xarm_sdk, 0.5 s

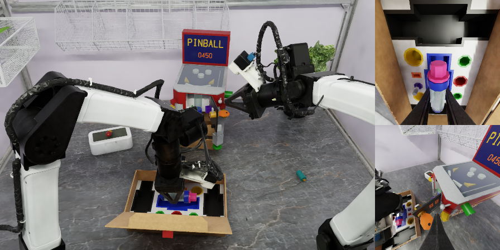R 336 -113 247, 44 79 -43, 87 -49 0, 0. L 202 36 57, 1 -6 -100, -99 12 -2, 24. Camera -357 22 678, 81 -3 -58, -4 -100 0
right.set_servo_cartesian([336.2, -113.0, 246.6, 179.5, -64.7, 61.3])
right.set_gripper_position(0)
left.set_servo_cartesian([202.4, 35.7, 57.3, -178.7, -3.5, -96.7])
left.set_gripper_position(227)

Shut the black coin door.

right.set_servo_cartesian([335.1, -115.0, 241.7, 180.7, -65.0, 60.1])
left.set_gripper_position(122)
